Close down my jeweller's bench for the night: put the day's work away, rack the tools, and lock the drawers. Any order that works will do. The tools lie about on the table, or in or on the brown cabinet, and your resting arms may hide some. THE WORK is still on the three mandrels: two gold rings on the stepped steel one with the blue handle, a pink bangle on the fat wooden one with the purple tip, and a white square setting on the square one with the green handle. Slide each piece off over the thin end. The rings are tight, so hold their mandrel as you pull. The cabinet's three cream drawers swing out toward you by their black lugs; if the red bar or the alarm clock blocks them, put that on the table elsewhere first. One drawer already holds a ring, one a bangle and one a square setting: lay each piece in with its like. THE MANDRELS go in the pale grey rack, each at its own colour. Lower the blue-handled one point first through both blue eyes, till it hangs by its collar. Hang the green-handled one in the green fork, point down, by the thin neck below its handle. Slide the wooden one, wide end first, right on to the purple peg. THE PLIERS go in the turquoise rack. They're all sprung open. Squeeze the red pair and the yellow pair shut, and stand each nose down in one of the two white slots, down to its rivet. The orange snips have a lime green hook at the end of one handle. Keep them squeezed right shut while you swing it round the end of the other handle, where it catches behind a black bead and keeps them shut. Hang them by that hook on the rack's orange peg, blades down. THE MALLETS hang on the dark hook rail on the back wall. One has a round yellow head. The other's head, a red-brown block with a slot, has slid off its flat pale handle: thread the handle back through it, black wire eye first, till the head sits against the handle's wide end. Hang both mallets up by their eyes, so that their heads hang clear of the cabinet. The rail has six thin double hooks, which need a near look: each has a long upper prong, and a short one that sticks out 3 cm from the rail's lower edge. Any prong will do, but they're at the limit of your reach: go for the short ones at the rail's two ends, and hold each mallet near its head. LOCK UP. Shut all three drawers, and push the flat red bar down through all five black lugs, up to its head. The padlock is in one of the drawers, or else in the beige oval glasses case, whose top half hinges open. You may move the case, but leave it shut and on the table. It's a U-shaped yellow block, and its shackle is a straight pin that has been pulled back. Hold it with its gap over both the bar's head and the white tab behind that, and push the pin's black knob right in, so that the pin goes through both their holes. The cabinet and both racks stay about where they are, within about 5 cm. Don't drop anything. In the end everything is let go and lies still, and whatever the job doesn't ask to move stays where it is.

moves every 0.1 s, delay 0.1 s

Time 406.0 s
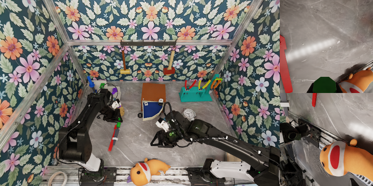C550 R518677307431571485570571511051 L474690346550586494586450489022

L547485488500487487490
L547485489501487487490
L547485490501487487490
L547485491501487487490
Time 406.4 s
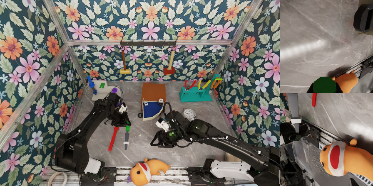C550 R518677307431571485570571511051 L487690340557582497582443499022

L545485493501488487490
L534485499502490488490
L529485501503491489490
L526484501504492490490
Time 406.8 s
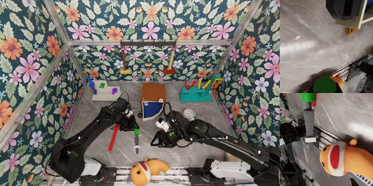C550 R518677307431571485570571511051 L498690337563578500578437508022

L525484499504493490490
L522484500505495491490
L517485503505495493490
L515485504506495494490
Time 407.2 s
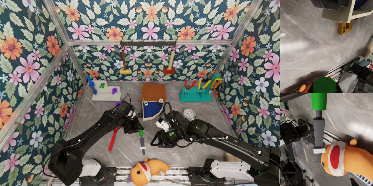C550 R518677307431571485570571511051 L504690334567574501574434513022

L514486503506496494490
L512486503506496494490
L512486503506497494490
L511485504507497495490
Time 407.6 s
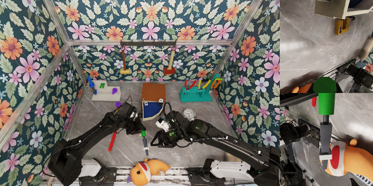C550 R518677307431571485570571511051 L507690334568573503572432516022

L509485504507498495490
L506485505507498496490
L504485505507499496490
L503485504507499496490
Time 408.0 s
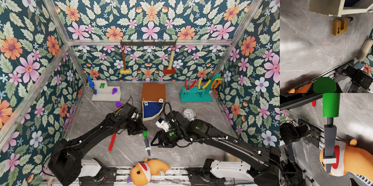C550 R518677307431571485570571511051 L509690334569573504571432517022

L503485504507500496490
L503485504507500496490
L503487504506500497490
L503492503504500498490
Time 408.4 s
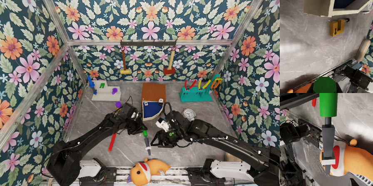C550 R518677307431571485570571511051 L509687334571570507569429515022

L502496502
L501498501
hold
hold
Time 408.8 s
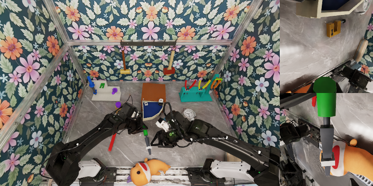C550 R518677307431571485570571511051 L509687334571570508569429514022

hold
R494508499
R489514498501499500500
R484517498
R482514501502500502500
R482511503502501503500
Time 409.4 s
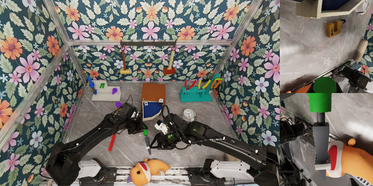C550 R516682305432572483571570513051 L509687334571570508569429514022

R484508504501502503500
R484506504501502502500
R485506504
R486507503
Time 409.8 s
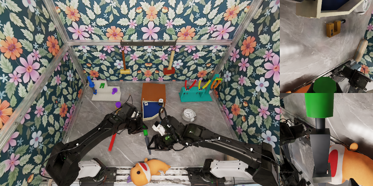C550 R513684306432571484570570514051 L509687334571570508569429514022

R487507502
R488507502
R490505502
R492503503
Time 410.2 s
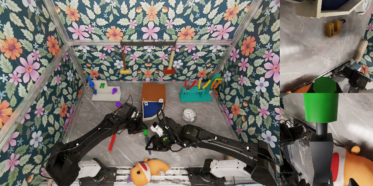C550 R511686305432571485570570514051 L509687334571570508569429514022

R493501503
R493501502
R494502502
R494502502
